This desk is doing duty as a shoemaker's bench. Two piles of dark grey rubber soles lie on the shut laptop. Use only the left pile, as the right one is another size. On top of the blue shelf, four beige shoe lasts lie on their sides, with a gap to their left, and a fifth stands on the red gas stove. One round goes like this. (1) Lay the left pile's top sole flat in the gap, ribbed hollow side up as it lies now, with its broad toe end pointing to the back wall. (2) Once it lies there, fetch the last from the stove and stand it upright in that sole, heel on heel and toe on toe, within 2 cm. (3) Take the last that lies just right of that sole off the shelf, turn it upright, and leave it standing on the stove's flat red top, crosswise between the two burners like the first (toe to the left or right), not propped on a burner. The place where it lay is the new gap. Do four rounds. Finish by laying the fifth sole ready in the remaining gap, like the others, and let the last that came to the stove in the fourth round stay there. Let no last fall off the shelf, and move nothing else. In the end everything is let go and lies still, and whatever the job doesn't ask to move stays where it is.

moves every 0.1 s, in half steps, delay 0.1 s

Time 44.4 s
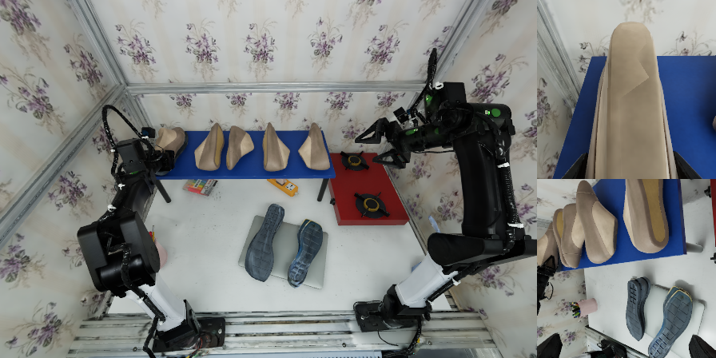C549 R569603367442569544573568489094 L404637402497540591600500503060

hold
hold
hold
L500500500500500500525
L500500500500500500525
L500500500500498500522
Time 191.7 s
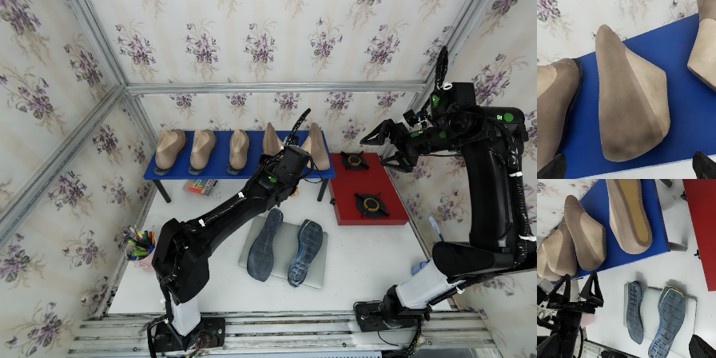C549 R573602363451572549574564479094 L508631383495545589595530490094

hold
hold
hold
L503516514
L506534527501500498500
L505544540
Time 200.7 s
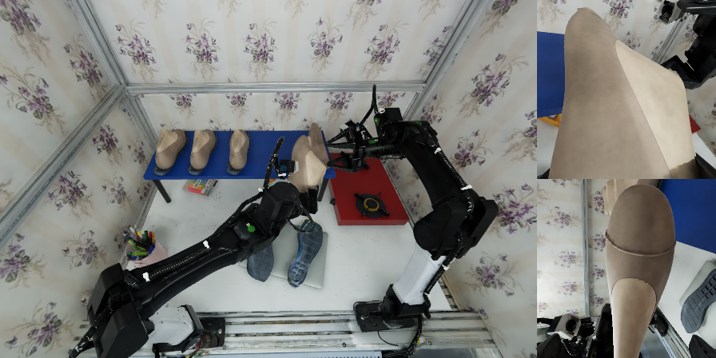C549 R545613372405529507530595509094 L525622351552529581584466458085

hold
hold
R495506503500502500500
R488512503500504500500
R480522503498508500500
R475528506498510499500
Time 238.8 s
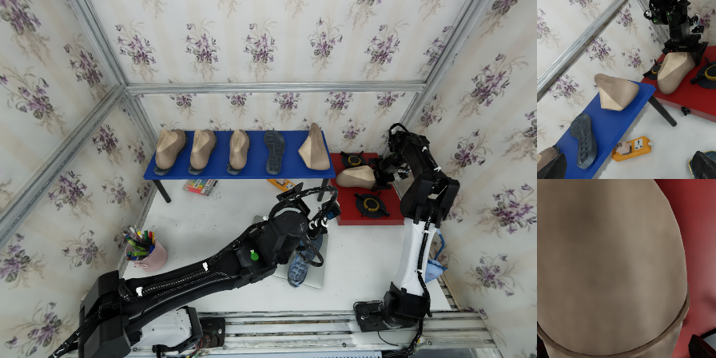C549 R611678400478597513496512401094 L529619338551517584561562451094

R494510508 L505486487503506495500
R493510506 L505486487503506493500
R495508503 L505486487503506493500
R496508501498500499460 L505488487501506496500
R500508500498500499460 L504492491
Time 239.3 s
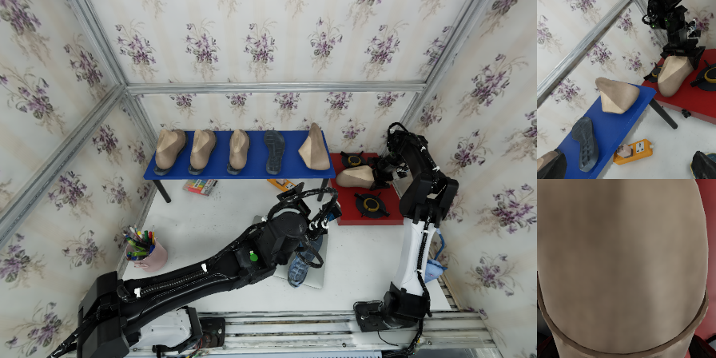C549 R610679401479597514497513401077 L530617337553515584561562451094

R502508500498500499460 L503498495
R502508501498500499460
R502506501498500500460
R502506501
R502506500
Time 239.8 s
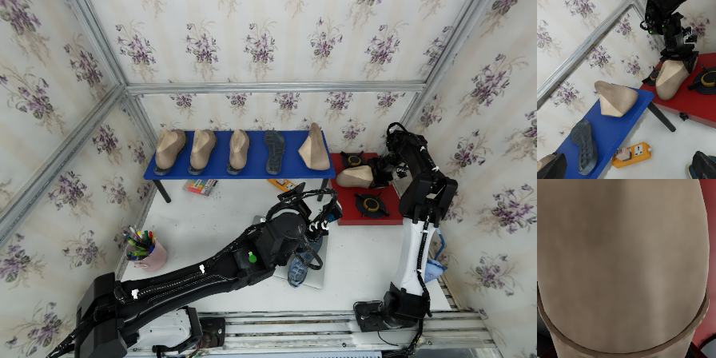C549 R610679401479597513497513401077 L530616336554514583561561450094

R502508500
R502506500
R502506500
R500506500
R500506500
R500506500
R500506500
R500506500
R500506500
R500506500
R500506500
R501480496
R502454491
R502414481502500500490
R503376470508500498490
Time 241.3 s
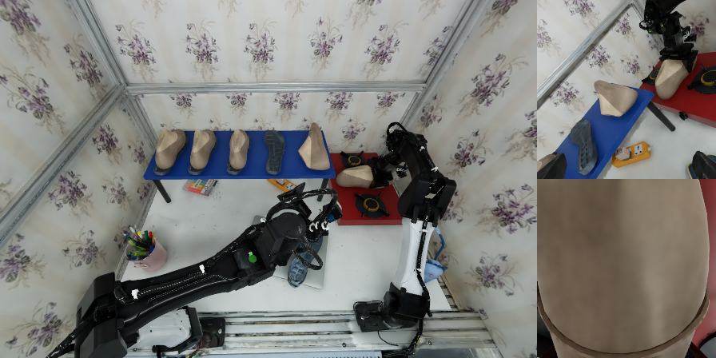C549 R610678401480597511497511401077 L530617336554515583561562450094

R497340453516498498490
R488312441525496500490
R473290412531490503490
R460274388536484504490
R447284367538478506490
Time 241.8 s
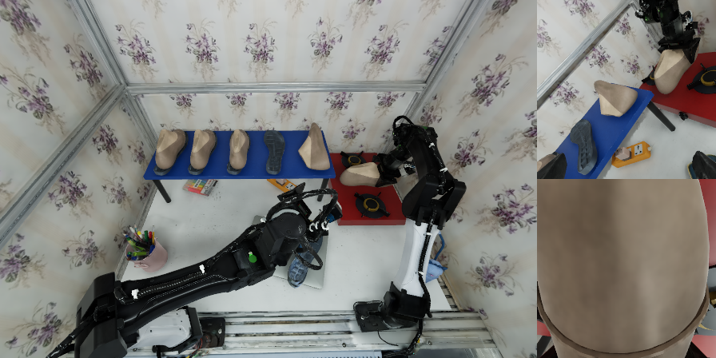C549 R610664392482598511499511401077 L530617336554515583561562450094

R437306361539474509490
R413338364542464511490
R391358375548454512490
R356372416559440515490
R330376455568428517490
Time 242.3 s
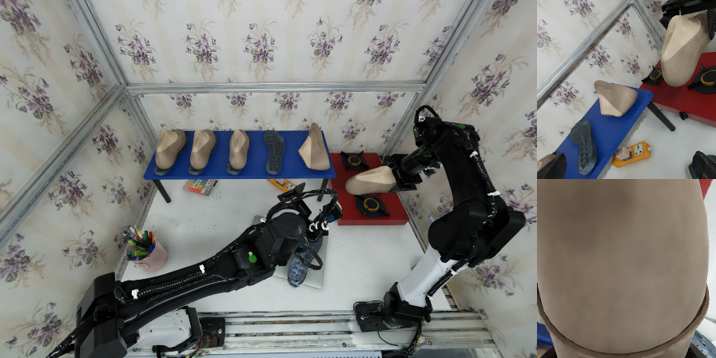C549 R599640366479596520516523404077 L530617336554515583561562450094

R328382494572428520490
R339390513571432523490
R360394516565440524490
R375392510561446525490
R393390500557454526490
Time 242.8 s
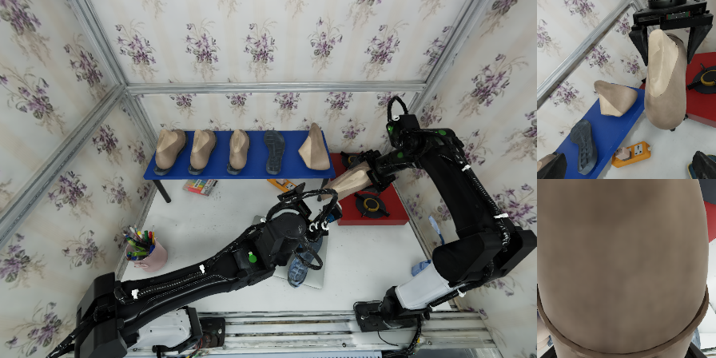C549 R568632365461587531551548429077 L530617336554515583561562450094

R404390493553460525490
R424392489549466524490
R435396486545472525490
R456400486540480524490
R468404485536484522490
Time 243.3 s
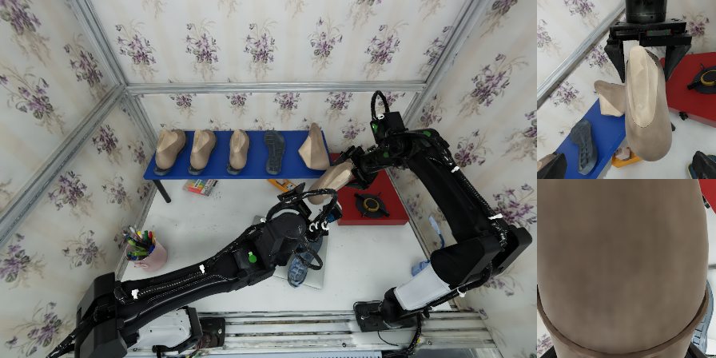C549 R556629366452582533559557443077 L530617336554515583561562450094

R476406483534488521490
R478408483531488519490
R478408483531488519490
R478408483531488519490
R479412482529490520490
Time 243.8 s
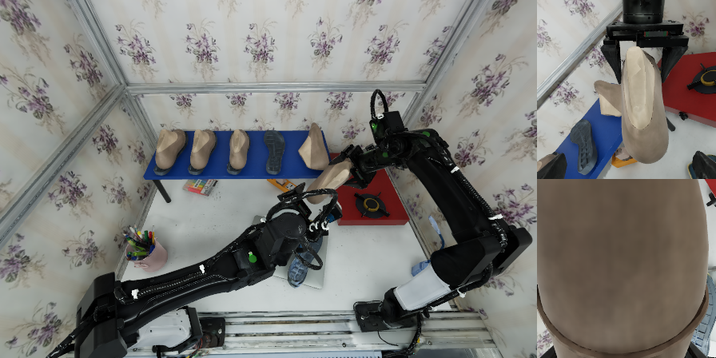C549 R556627366451580534559559445077 L530617336554515583561562450094

R484424483524492517490
R489446488517494510490
R493472497510498506490
R497492505
R501504506
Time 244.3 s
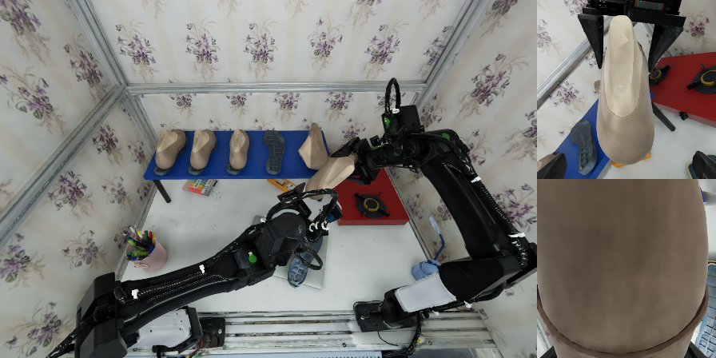C549 R553617364443571541556570456077 L530617336554515583561562450094

R503506503
R503506503
R503506503
R503506503
R502506501
R502506501
R502506501
R502506501
R502506501
R502506501 L510494518503500495500
R502506501 L522488534504498493500
R502506501 L534488552504498491500
R502506501 L537488563504500491500
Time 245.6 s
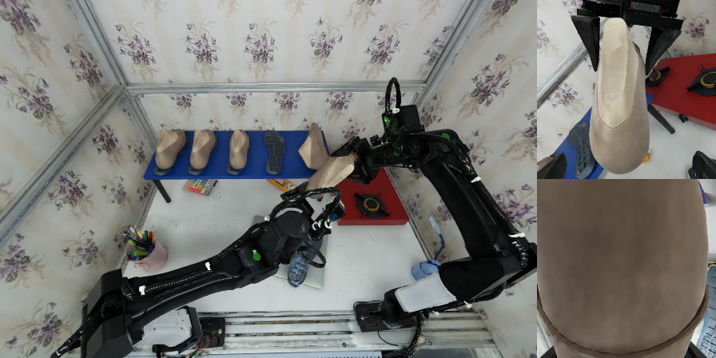C549 R553617364443571541556570456077 L534617339554514583561561450094

R502504501 L532488560504500491500
R502504500 L529488553504502493500
L523488538503502493500
L518486533503502495500
L509488521
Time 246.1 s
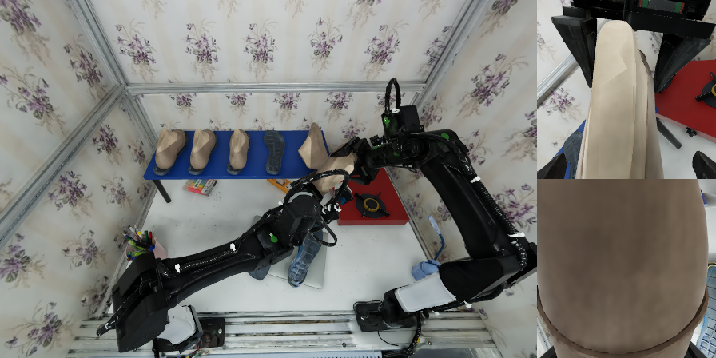C549 R553617364443571541556570456077 L540618348554513583562561450094

L501490514
L498494509
L498494509
L496494509
L496494509
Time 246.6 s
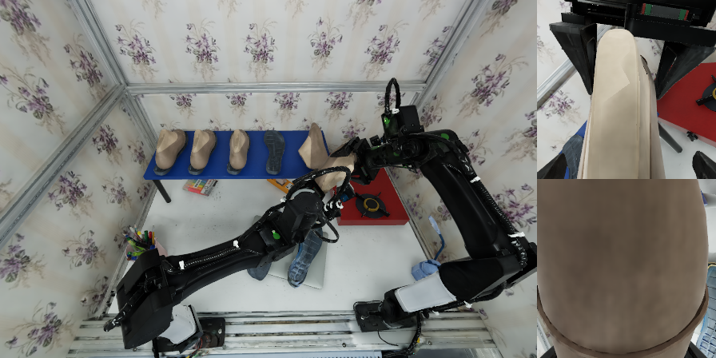C549 R553617364443571541556570456077 L541617349554513583562560450094

L496494509501500498460
L499498504501500498460
L500500502500500498460
L502500500500500500460
L502500500500500500460
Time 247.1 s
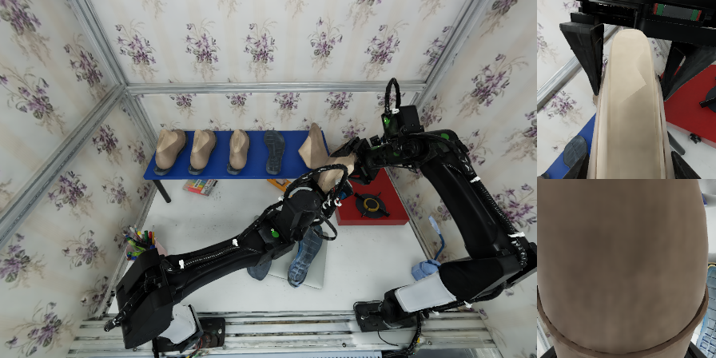C549 R553617364443571541556570456077 L540616350554511583563560451059

L502500500500500500460
hold
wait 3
R498500500500498500519
R498500500500498500519
R500500500500500500517
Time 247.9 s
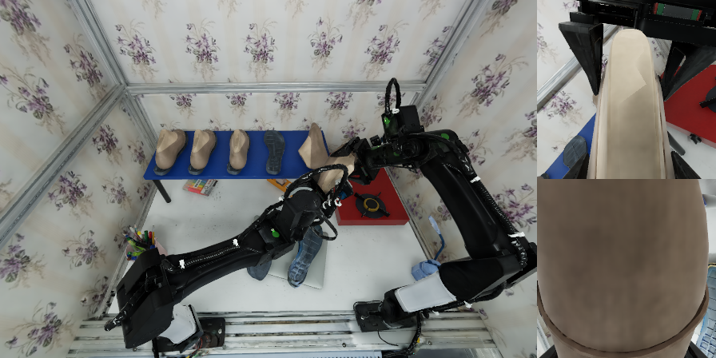C549 R553617364443571541556571456093 L540619351553514583562561450059

L499480496504502493490
L498466492506502490490
L499460494507502488490
R514486491 L499462494507502488490
R529472483 L499462494507502488490
R540452470 L499464494507502488490
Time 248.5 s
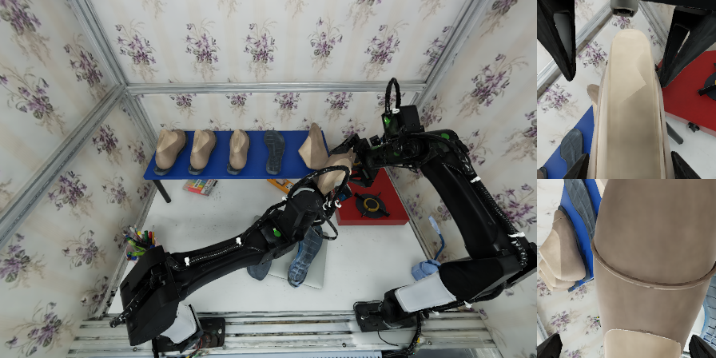C549 R553616364443571541555571456094 L540621352552517584560562450059

R550446460 L497466495506502490490
R546458452493496496500 L495470497506500490490
R540476450487494495500 L492476500504498493490
R528496454483494496500 L475478487498492490490
R522512464480494494500 L459482473491488490490
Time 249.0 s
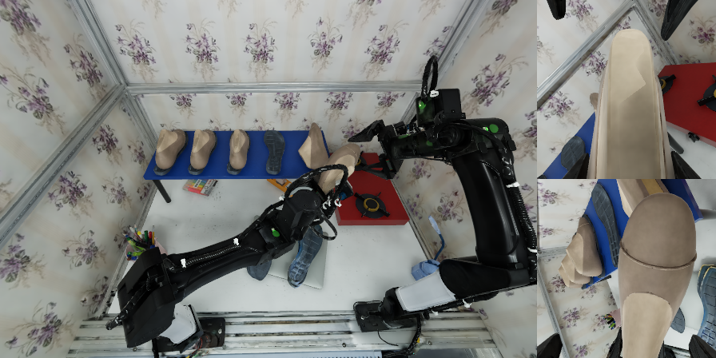C549 R563600360442566548554575462094 L540616350555511583562560450059

R514524472480496494500 L427482451480482484490
R508526480483496496500 L402484440471474480490
R505526485485496497500 L415474487458460471490
R504524489485498497500 L441470538451448464490
R504524491487498497500 L485482594449444465490
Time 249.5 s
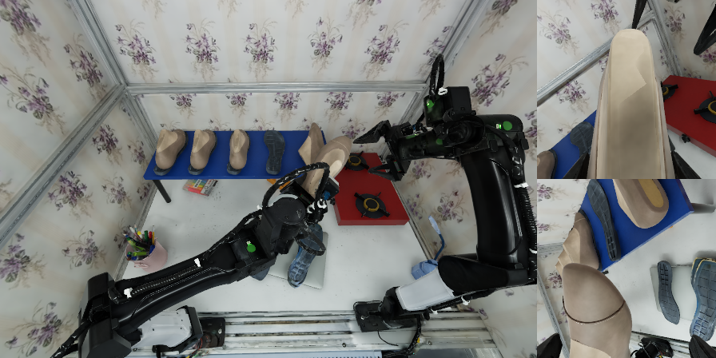C549 R564600357442568545555573460094 L528603341550509586576543452059

R504522491487498497500 L508500623449444467490
R503518495489500496500 L515536638451446474490
R503512497493500497500 L517562638454450478490
R501506498 L508576625459454481490
L500578615463458484490
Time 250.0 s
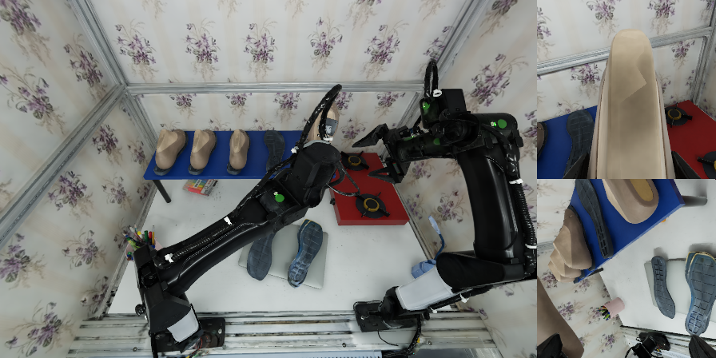C549 R564603356443571540556570456094 L533592366526518595596504473059

L490576599470460486490
L481572588473462488490
L476572573477466491490
L474572566478470495490
L473574553480474501490
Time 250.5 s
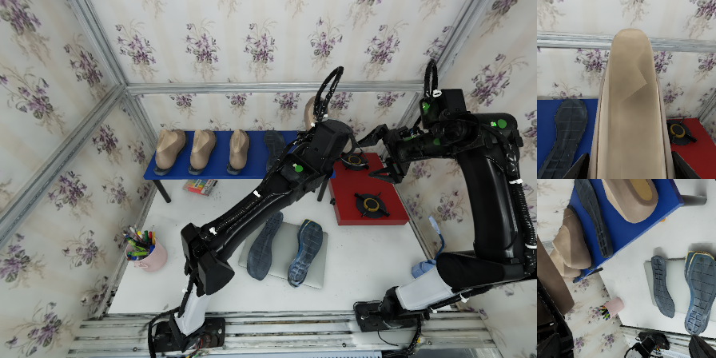C549 R564603356443571540556570456094 L534596381514524596598485489059

L476570547482476504490
L479568532484480510490
L481562523485484514490
L479558517487486515490
L481554517487486515490
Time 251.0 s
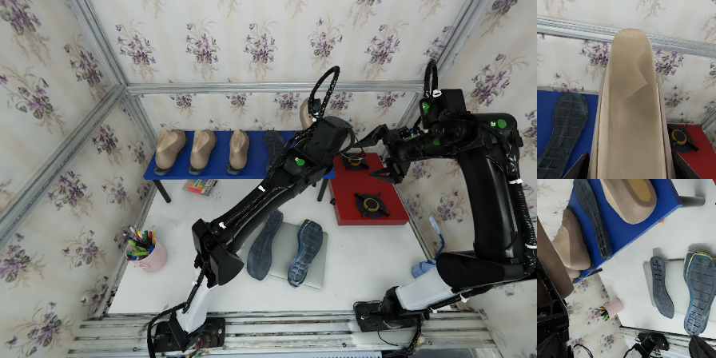C549 R564604356443572541557570456094 L533598385511526596598480495059

L481554517489486515490
L481552517489488515490
L483552514490490517490
L486544511491492514490
L491532506492494510490
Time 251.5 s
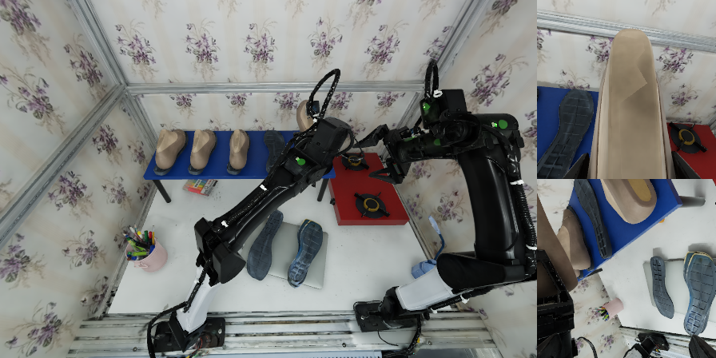C549 R564603356443571541557570456094 L531603386505529596599484500059

L496520501496498507490
L500506498
L499492496
L499492496
L500490498
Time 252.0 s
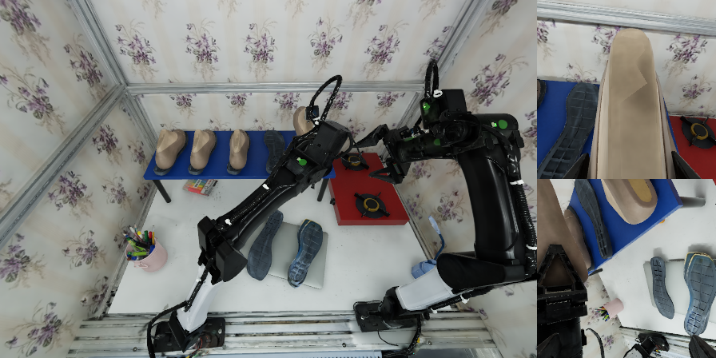C549 R564603356443571541557570456094 L531606387503532595599488501059

L500492498
L500490498
L500490498
L500490498
L500490498
L500490498
L480502513499500502490
L463512527497500507490
L430532545493498514490
L408538556492500518490
L405534553493502516490
L416524544496504511490
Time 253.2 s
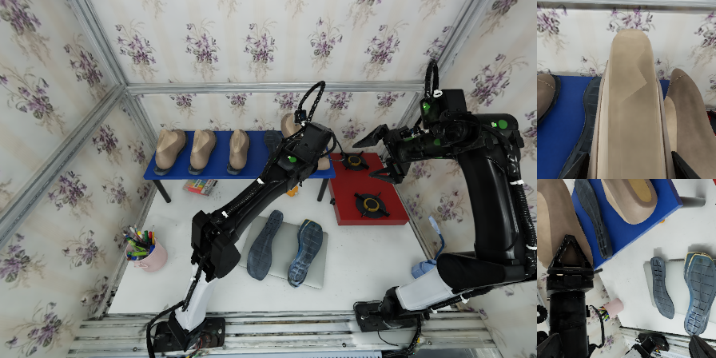C549 R564603356443571541556570456094 L517618396494539592600499507059

L445520527499508506490
L467520518502510501490
L490526510504512499490
L500532510505510497490
L505532511507508494490
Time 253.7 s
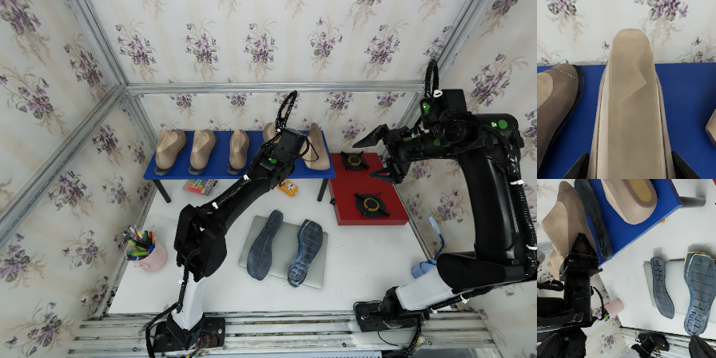C549 R564603356443571541556570456094 L506631400491543590600507506059

L507530511508508492490
L507514511510506490490
L505504511510506490490
L503500505505506495490
L503500503501506496490
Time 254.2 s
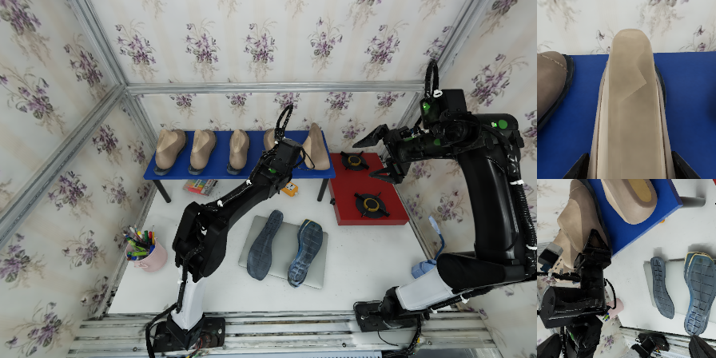C549 R564603356443571541556570456094 L506637402493540591600504506059

hold
hold
hold
hold
hold
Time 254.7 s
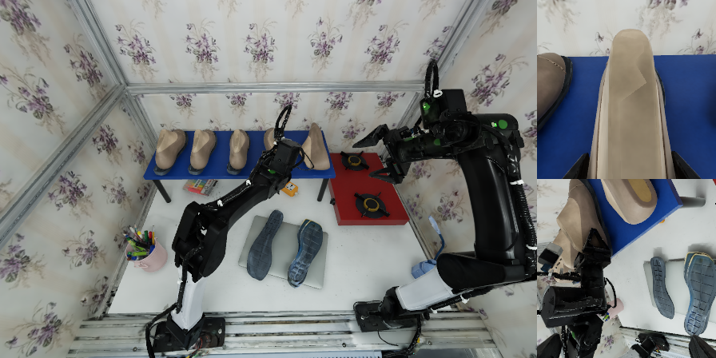C549 R564603356443571541556570456094 L506637402495540592600503505059

hold
L501500498
L501498496
hold
hold
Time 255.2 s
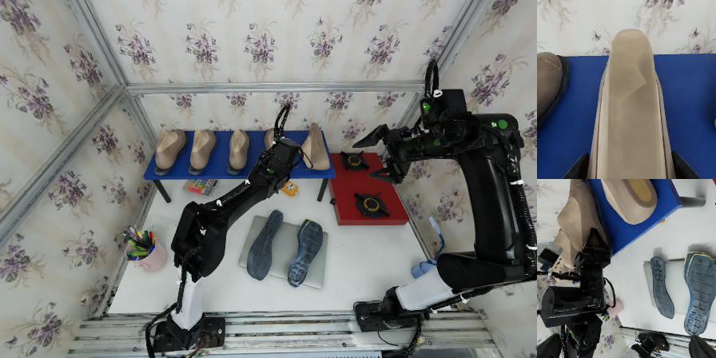C549 R564603356443571541556570456094 L507637402496540592600502503059

hold
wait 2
L501500498500500502526
L501500498500500502526
L502502500500500502523
L502528500493500506500
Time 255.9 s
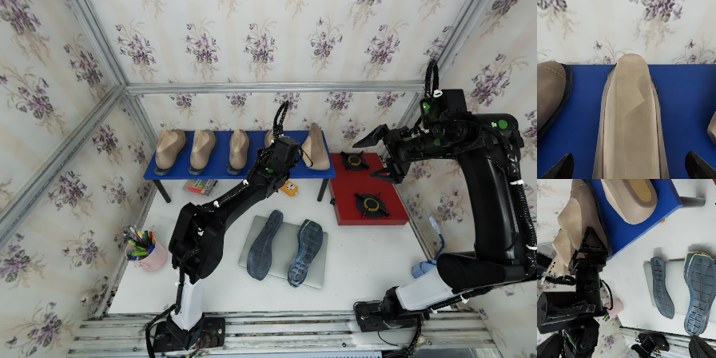C549 R564603356443571541556570456094 L506630402497534594600498503084

L502556501486500509500
L503560503484500510500
L503546479486500509500
L506524455487500507500
R499512515508496490500 L503488415491500504500
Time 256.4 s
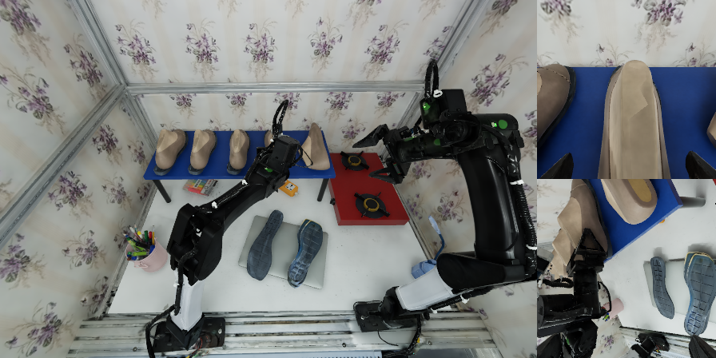C549 R564603356443571541556570456094 L506633401496537593600501504084

R497522530516492480500 L500448383
R494540553531484464500 L443422386496504499500
R487546569544478451500 L386422407492506500500
R483550586555472438500 L340460428482510504500
R483542596564472432500 L330496439475516506500
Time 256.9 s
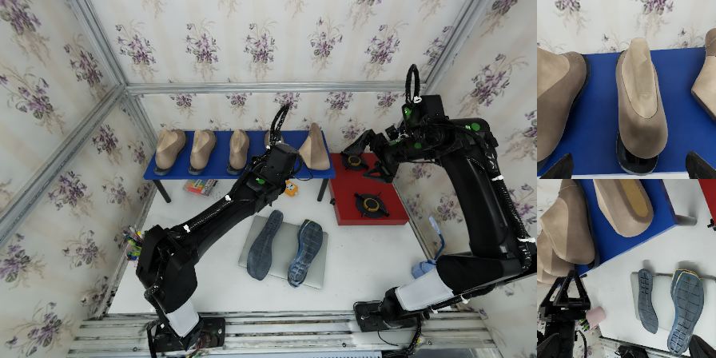C549 R562614364453577544573561470094 L494623381498542591600504501084

R480532599571472426500 L350530426471524507500
R480530599575474423500 L375542410470532505500
R476520592575476423500 L404546395474536502500
R477508587575480425500 L421540391479538499500
R478492575573484432500 L447540395483538496500
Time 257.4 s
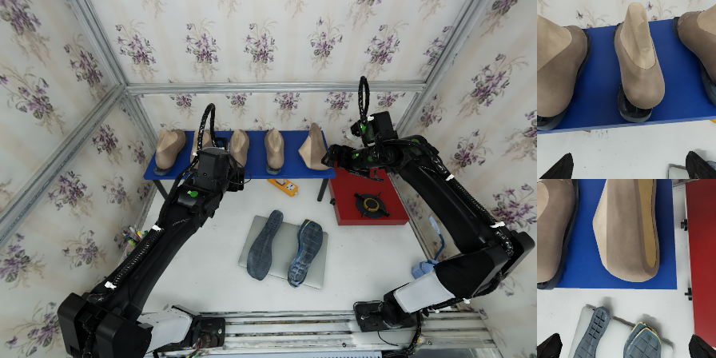C549 R555626376473576559595532502094 L464626367502554584600507494084

R480484564569488435500 L463542400484536493500
R483476549563492442500 L482542414488532493500
R484470539558496448500 L492540422490530492500
R488464529552500457500 L502532438492526494500
R492464520545502465500 L505526450494522493500
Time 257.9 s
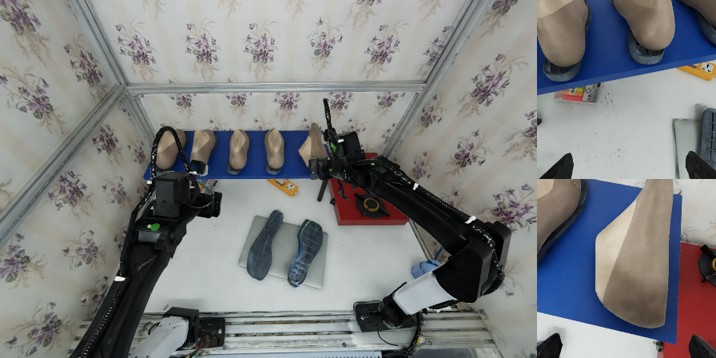C549 R547632384492560580597488519094 L453632349515559580598503480084

R497462515539504473500 L511518469497516495500
R498462511534504478500 L512516481497512495500
R502460510525504486500 L512510489497510495500
R504462507519504494500 L510508491497506495500
R505466505516504498500 L506508492497506497500
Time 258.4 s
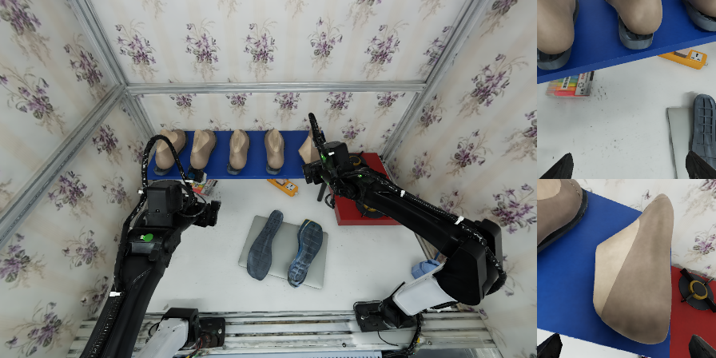C549 R546631385498549587595473517094 L453634346519559578597502475084

R505470503512504499500 L507506494497504497500
R504474501510504500500 L505506495
R504474499508502500500 L503504495
R502478500508502500500
R500482500506502501500
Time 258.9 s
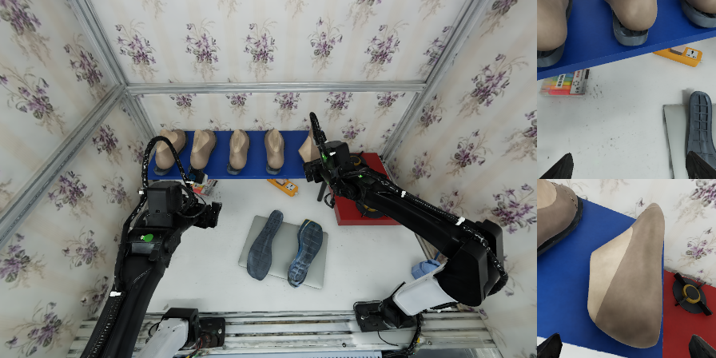C549 R546629385500547589595471515094 L454635345522560577596500473084

R498492500
hold
hold
hold
R500526510
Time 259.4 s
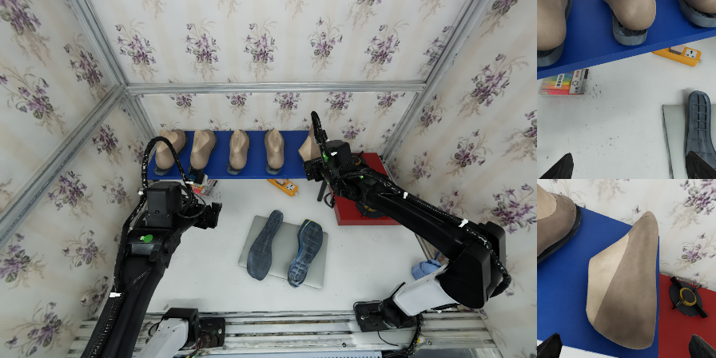C549 R546627385500544590595471514094 L454635345522560577596500473084

R500548518496500501500
R501566531
R499574539494498499500
R498566546
R498552544
